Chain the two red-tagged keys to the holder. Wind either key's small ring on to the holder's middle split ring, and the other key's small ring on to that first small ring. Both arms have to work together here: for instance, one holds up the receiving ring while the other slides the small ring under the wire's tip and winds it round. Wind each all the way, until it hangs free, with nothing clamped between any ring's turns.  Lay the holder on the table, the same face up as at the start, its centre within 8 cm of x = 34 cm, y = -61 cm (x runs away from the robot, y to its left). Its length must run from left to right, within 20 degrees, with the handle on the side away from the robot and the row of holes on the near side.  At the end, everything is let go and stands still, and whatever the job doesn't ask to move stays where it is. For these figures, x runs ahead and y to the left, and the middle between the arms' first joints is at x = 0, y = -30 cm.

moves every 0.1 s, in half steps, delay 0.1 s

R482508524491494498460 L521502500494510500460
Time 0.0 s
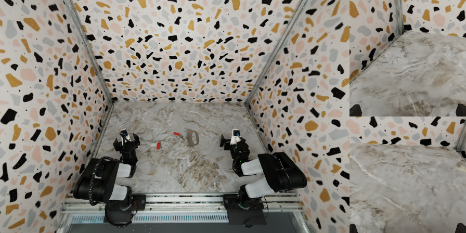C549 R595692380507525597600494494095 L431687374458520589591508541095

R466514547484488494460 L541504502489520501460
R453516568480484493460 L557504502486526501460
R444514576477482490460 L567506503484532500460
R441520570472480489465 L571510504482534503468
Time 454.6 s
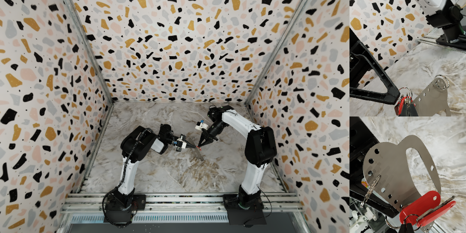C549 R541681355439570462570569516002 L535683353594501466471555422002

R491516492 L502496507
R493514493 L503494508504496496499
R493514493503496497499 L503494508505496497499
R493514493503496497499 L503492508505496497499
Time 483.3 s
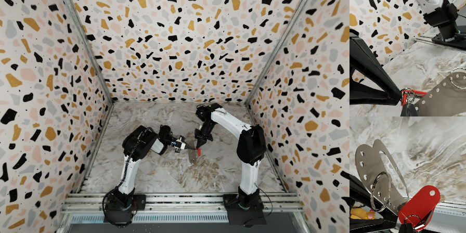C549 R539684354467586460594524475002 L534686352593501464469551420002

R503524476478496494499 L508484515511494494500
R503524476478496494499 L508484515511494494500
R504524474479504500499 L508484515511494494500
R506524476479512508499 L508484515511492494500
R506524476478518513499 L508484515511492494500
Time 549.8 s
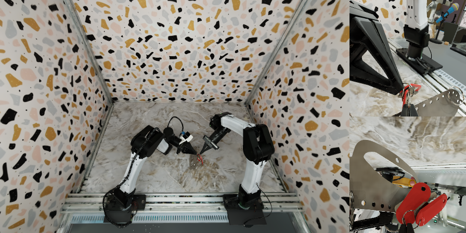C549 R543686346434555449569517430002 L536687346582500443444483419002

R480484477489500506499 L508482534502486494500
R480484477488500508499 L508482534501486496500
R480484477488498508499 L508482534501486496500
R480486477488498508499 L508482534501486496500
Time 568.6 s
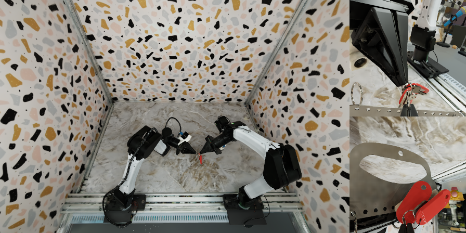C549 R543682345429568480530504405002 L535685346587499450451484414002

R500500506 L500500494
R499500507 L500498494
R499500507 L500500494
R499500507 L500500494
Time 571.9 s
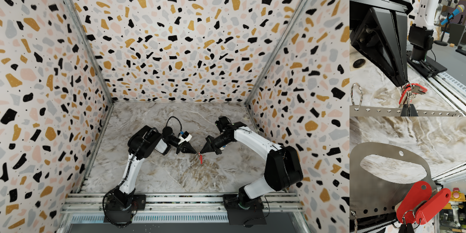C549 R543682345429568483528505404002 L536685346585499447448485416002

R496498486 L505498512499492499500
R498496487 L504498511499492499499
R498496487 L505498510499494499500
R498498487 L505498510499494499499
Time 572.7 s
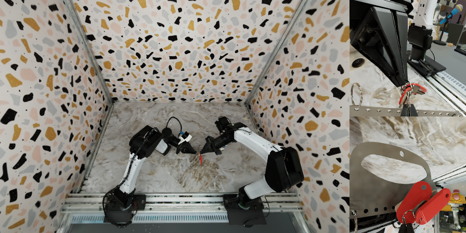C549 R543683345429569484528506404002 L536686346585499447447485417002

R498498490 L505498510500494500500
R498498490 L503498508
R497498492 L503498508
R497494492 L503496508
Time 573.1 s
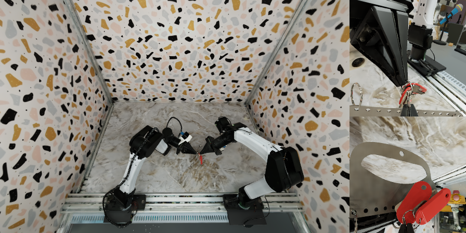C549 R543683345430570484528506404002 L536686346584499447447485417002

R495492493 L501494508
R495492493 L501492508
R495492493 L501492508
R494492492496498504499 L501492508
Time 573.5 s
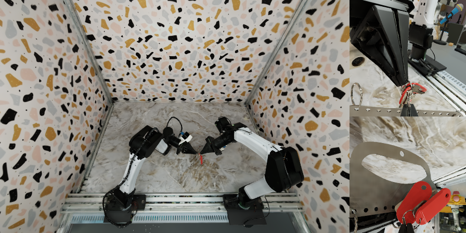C549 R543683345430570484528506404002 L536687346584499447447485417002

R494492489 L502492510
R492492488496498504499 L504492511
R491492486496498504499 L504492514
R490492484496498504499 L505492515
R489492482 L507492517
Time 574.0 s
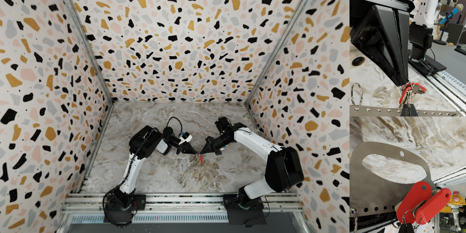C549 R543684345430570484528506404002 L536687346584499447447484417002

R489490482496498504499 L507492517
R489492482496498504499 L505492515
R488492481495496506499 L505492515
R488492481495496506499 L505492515501494499500
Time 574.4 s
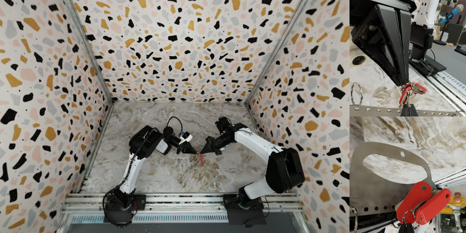C549 R543683345431570485527507404002 L536687347584499447447483417002

R488492481493496505499 L505492515501494499500
R488492481493496505499 L505492515501494499500
R488490481495496506499 L504490514501494499500
R488490481493496507499 L504490514503494497500
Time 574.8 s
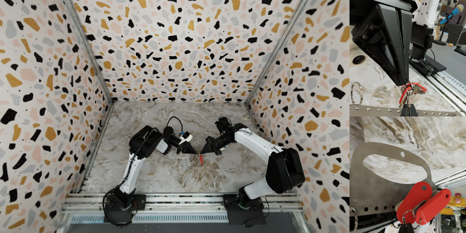C549 R543684345431571486527507404002 L536687347584499447447483417002

R488490481493496507499 L504490514503494497500
R488490481493496507499 L504490514503494497500
R486490480493496507499 L505490515503494497500
R486490477493496507499 L505490518503494497500
R484490475493496507499 L507492519503494497499
R484490475493494507499 L508492521503494497500
R484490473492494506499 L509492524503494497499
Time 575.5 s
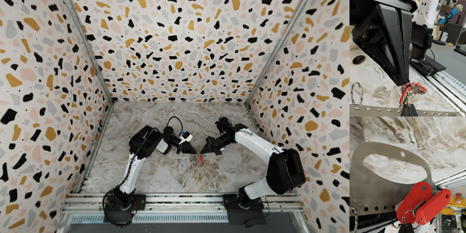C549 R543683345431571487526508404002 L536686347584499446446483417002

R483492471492494506499 L510494525501492499500
R483492471492494506499 L510496525500492497500
R484494473492494506499 L510496525500490497500
R484494473491494508499 L510496525500488497500
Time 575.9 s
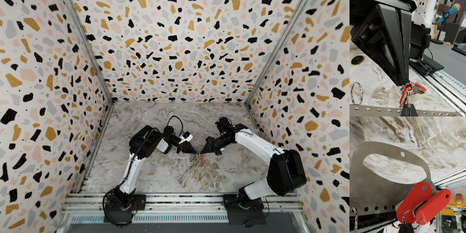C549 R543683345431571487526508404002 L536686346583500444445484418002

R484494473491494508499 L510496525500488497500
R484492473491494508499 L510494525500488497500
R484492473491494508499 L510494525500488497500
R484492473491494508499 L510494525500488497500
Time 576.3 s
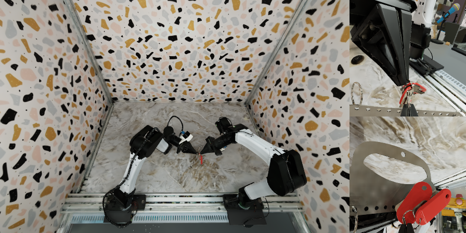C549 R543683345431571487526508404002 L536686346583500444445484418002

R484492473491494508499 L510496525500488497500
R484492473491494508499 L510496525500488497500
R484494473491494508499 L510496525500488497500
R483494471491492508499 L510496528500488497500
R482492468491492508499 L512496529500488497500
R481492467491492508499 L512496529500488497500
R481492467491494508499 L512496532500486497500
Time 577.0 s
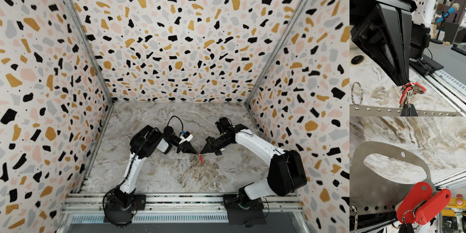C549 R543683345431571488526509404002 L536686347583500443444484419002

R481490464489492509499 L513496533500486497500
R479490463488492508499 L512498535500486497500
R479490463486492509499 L512498535500486497500
R478490462486492509499 L513498533500486497500
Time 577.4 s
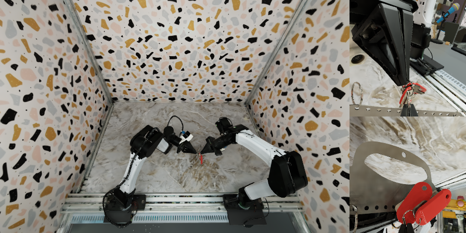C549 R544683345432572489525510404002 L537687347582500443444484419002

R478490462486490509499 L512496532500486497500
R478488462486490509499 L512496532500486497500
R479488460485490511499 L512496532500486497500
R479488460485490511499 L512496532500486497500
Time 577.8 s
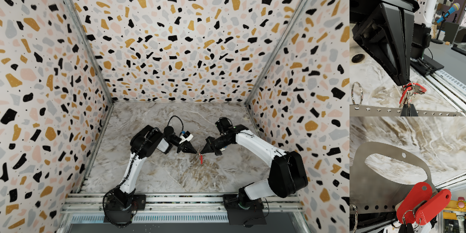C549 R544683345432573490525510404002 L537687347582500443444483419002

R479488460485490511499 L512496532500486497500
R479488460485490511499 L512496532500486497500
R479488460485490511499 L512496532500486497500
R479488460485490511499 L512496532500486497500
R478490462486478519499 L512496532500486497500
R476490463485466526499 L512496532500486497500
R475490465484454534499 L512496532500486497500
R475490465480450538499 L512494532501486496500
R475486465480448541499 L512490532504486496500
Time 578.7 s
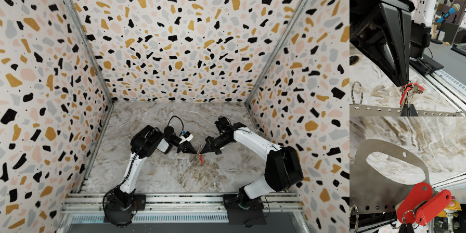C549 R544685346431569480538510408002 L537688347582500443444481419002

R475482465481448542499 L512484532505486494500
R472478465481448539499 L512482532507486493500
R472476465480450538499 L510480531507486493500
R472474462479454535499 L510480531508486491500
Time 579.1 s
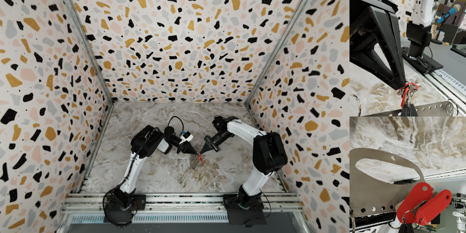C549 R543686347431563463555513418002 L537689347583500444445479419002

R472472462479460532499 L512480529508486491500
R475472462479474527499 L512482529507488493500
R476470460479484521499 L512484529507488493500
R476472460477492514499 L512486529505488494500
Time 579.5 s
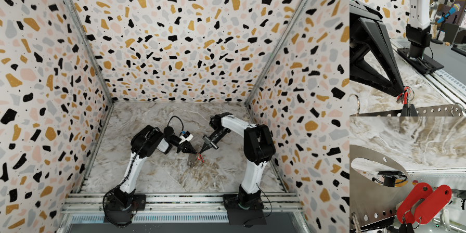C549 R543687347434557451568519429002 L537688347583500444445481419002

R478472459474496512499 L512488529505486494500
R478472459471498509499 L512490529504488496500
R478472459469498508499 L512490529504488496500
R479472460469500508499 L512488529501486496500
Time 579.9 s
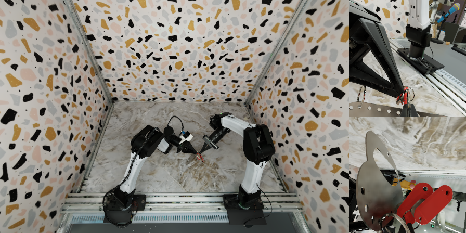C549 R543687347434557451569522432002 L537688347583500444444483419002

R478470459469500508499 L512488529501486496500
R478470459469500508499 L512486529501486496500
R478470459469500508499 L512486529502486494500
R478470459469500508499 L512486529504486496500
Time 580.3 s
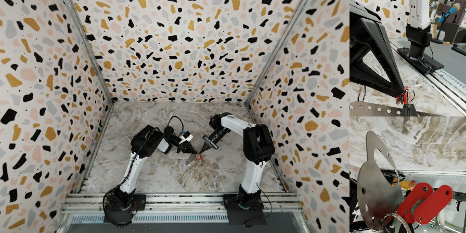C549 R543687347434557451569522432002 L537688347583500444445482419002

R478470459469500508499 L512486529504486496500
R479470460469500508499 L512488529504486496500
R478468459479502500499 L512488529501486496500
R478466459487504491499 L512486529501486496500
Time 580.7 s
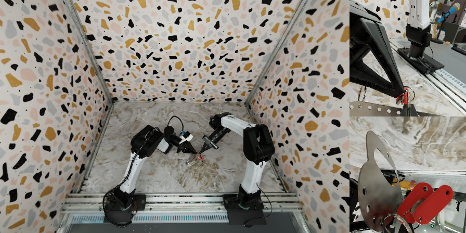C549 R543687347434557451569522432002 L537688347583500444444482419002

R478466459495506485499 L512486529501486496500
R479464460503506479499 L512486529504486496500
R479466460504508477499 L512488529501486496500
R480468459504508477499 L512492529500486497500
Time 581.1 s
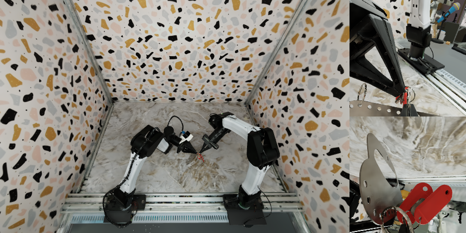C549 R543686347439568458570521432002 L537687347583500444444484419002

R479468457504510480499 L510492528499486499500
R479470457504510480499 L510492528499486499500
R479470457505510483499 L510494528497486500500
R479470457505508483499 L510494528496486499500
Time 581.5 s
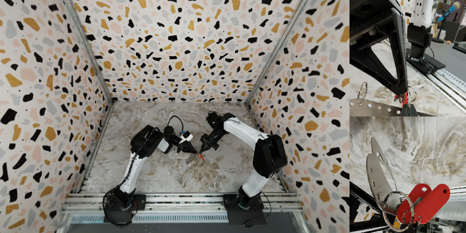C549 R543685347450582471571519432002 L537687348583500444444486418002

R479472457498506493499 L510494528496486499500
R480474459492504501499 L510496528496486499500
R479476460485502508499 L510498528494486500500
R479480460484498510499 L510502528493486502500
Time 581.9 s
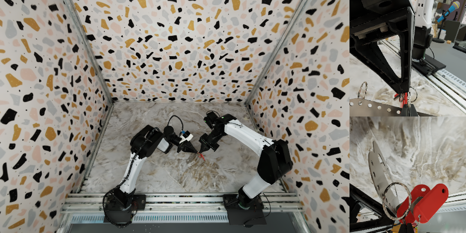C549 R542683347457588480569518430002 L537686347582500443444488418002

R479482460484496510499 L510504528493486502500
R479482460484496510499 L510504528493486502500
R478480459484496510499 L507504528493486502500
R478480459484496512499 L509502526493486502500
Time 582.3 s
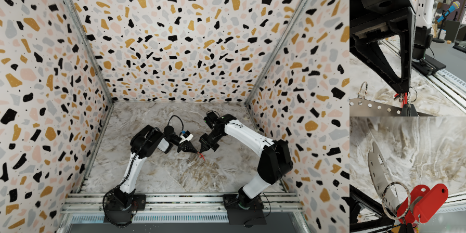C549 R543683347458589480569517429002 L537686348582500443444488418002

R478480459484496512499 L507502528493486502500
R478480459484496512499 L507502528493486502500
R478480459484496512499 L507500528493486502500
R478478459484496512499 L507500528493486502500
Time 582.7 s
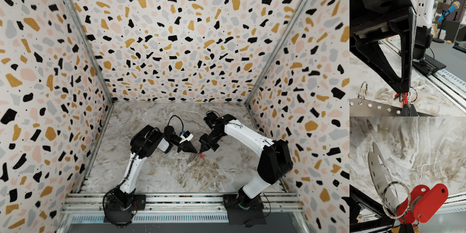C549 R543684347458589480569517429002 L537686348582500443444487418002

R478480459474506520499 L507500528493486502500
R479482457465516528499 L509500526494486500500
R479482457457524537499 L506500527494486500500
R479482457453530541499 L506498527496486499500
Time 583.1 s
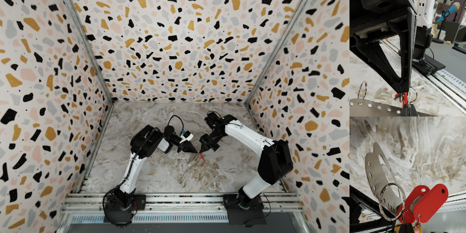C549 R543684346455587480565516426002 L537686348582500443444485419002

R477482456453530544499 L507498528499486499500
R477482456453530544499 L507498528500486497500
R477480456455532545499 L507496528500486497500
R477480456455532545499 L506494529501486496500
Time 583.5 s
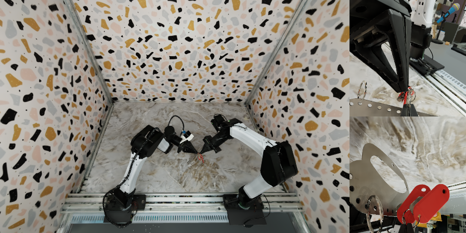C549 R544685346438576480548515414002 L537687347582500443444483419002

R475478456456532547499 L506494529501486496500
R475478456457530545499 L506494529501486496500
R473476458464520538499 L505492531502486494500
R474474461469508529499 L505490531504486496500
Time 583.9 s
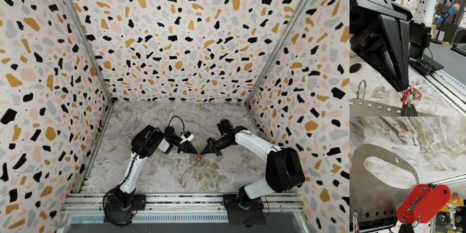C549 R544686345425565487528513405002 L537687347582500443444482419002

R474472461473498524499 L505490531504484496500
R475472462476494524499 L506490532504486496500
R475472462477494525499 L505490531502486494500
R474470461479492524499 L505488531501486496500
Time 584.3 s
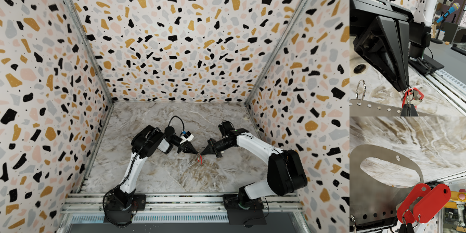C549 R544686345423563489523511403002 L538688347582500443444483419002

R474470461479492524499 L505488531501486496500
R474472461479492524499 L505490531504486496500
R474472461480492522499 L505490531504486496500
R475472462480492522499 L505490531504486496500
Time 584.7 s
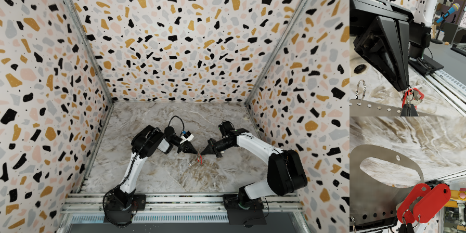C549 R544686345423563489522510403002 L537688347582500443444482419002

R474472461480492522499 L505490531502486494500
R474472461480490522499 L505488531501486496500
R474472461480490522499 L505488531501486496500
R474472461480490522499 L505488531502486494500
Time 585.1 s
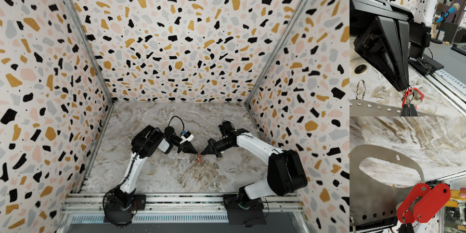C549 R544686345423563489522510403002 L537688347582500443444482419002

R475472462480490522499 L505490531504486496500
R475472462480490522499 L506490532504486496500
R475472462480490522499 L506490532504486496500
R475472462480490522499 L506490532501486496500
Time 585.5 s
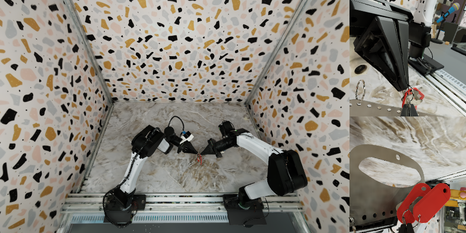C549 R544686345423562489522510403002 L537688347582500443444483419002

R474472461480490522499 L506490532500486497500
R474472461480490522499 L506490529500486497500
R474472461480490522499 L505490531501486496500
R472472459480490522499 L506490532501486496500
R472472456480490522499 L508490536501486496500
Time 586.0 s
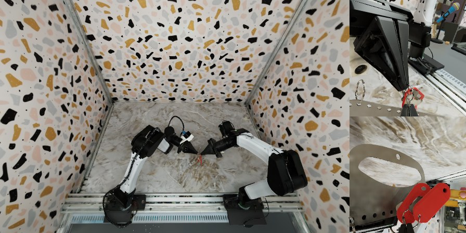C549 R544686345423562489522510403002 L537688347582500443444483419002

R472472454480490522499 L508490539501486496500
R471472451480490522499 L510490541501486496500
R471472451480490522499 L510490541502486494500
R471472451480490522499 L510490541502486494500
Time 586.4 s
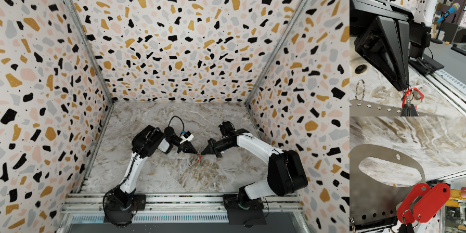C549 R544686345422562490521511403002 L537687347582500443444483419002

R471472451479488521499 L508490539501486496500
R470472449479488521499 L508490539501486496500
R470472449479488521499 L507490538501486496500
R470472449479488521499 L507490538501486496500
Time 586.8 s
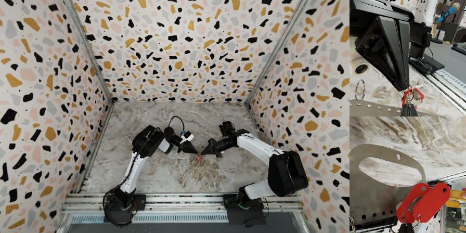C549 R544686345423563491521511403002 L538688347582500443444483419002

R470472449480488522499 L507490538501486496500
R470472449480488522499 L507490538501486496500
R470472449480486522499 L507490538501486496500
R470472449480486522499 L507490538501486496500
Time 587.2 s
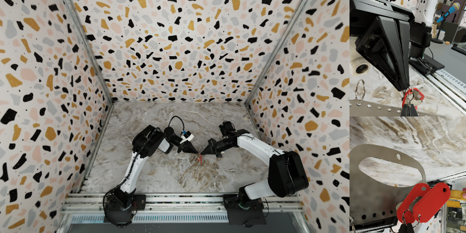C549 R544686345422562491520511403002 L538688347582500443444483419002

R470472449479486521499 L507490538501486496500
R470472447479486521499 L507490541501486496500
R470470444479486521499 L508490542501486496500
R469470441479486521499 L508492545501486496500
R468470440479486521499 L509492548501486496500
R466472438477486523499 L507494546500486497500
R466472435476486524499 L507494544500486497500
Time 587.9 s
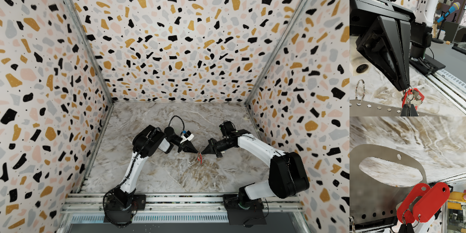C549 R545686346423563493519513403002 L538687348582500443444484419002

R465472434475484526499 L505494542500486497500
R465472434473484524499 L505494542500486497500
R465470434473482524499 L505492542500486497500
R465470434473482524499 L505492542500486497500
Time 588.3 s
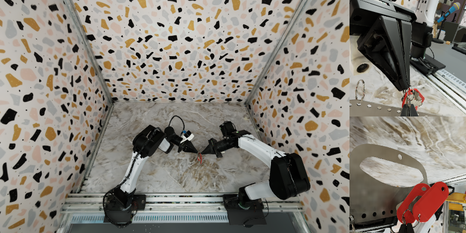C549 R545686346423564494518513403002 L538688348582500443444484419002

R465470434473482524499 L505492542500486497500
R465470434473482524499 L505492542500486497500
R465470434473482524499 L505492542500486497500
R465470434473482524499 L504492541500486497500
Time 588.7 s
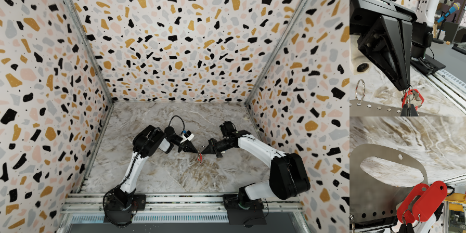C549 R545686346423564494518513403002 L538688348582500443444483419002

R465470431473482524499 L504492544501486496500
R464470428473482524499 L504492546501486496500
R464468426473482524499 L506492548501486496500
R464468423472482526499 L506492551501486496500
R463468422472482526499 L504492549500486497500
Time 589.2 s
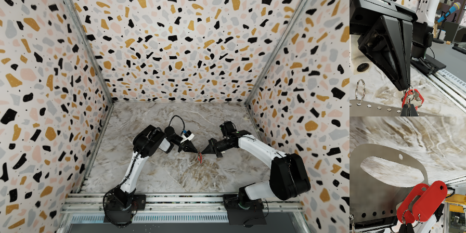C549 R545686346424564496518515403002 L539688349582500443444484419002

R461470420469480526499 L503494548500486497500
R460470419468480527499 L503494545499486499500
R460470419468478527499 L503494545499486499500
R460470419468478527499 L503494545499486499500
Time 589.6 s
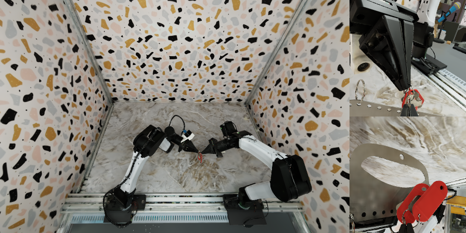C549 R545686347424565497517516403002 L539688349582500443443484419002

R461468417468478527499 L501492544499486499500
R459468416466478529499 L501492544499486499500
R459468416466478529499 L500492543499486499500
R459466416466478529499 L500490543499486499500
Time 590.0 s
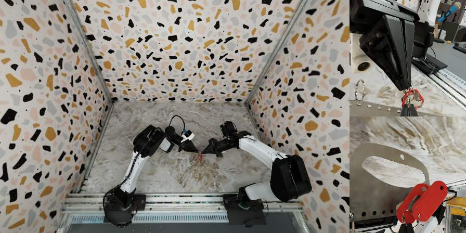C549 R546687347424565498517516403002 L539688349582500443443484419002

R459466416466478529499 L500490543499486499500
R459466416466478529499 L500488543500486497500
R459464416466478529499 L500488543500486497500
R459464416465478530499 L500488543500486497500
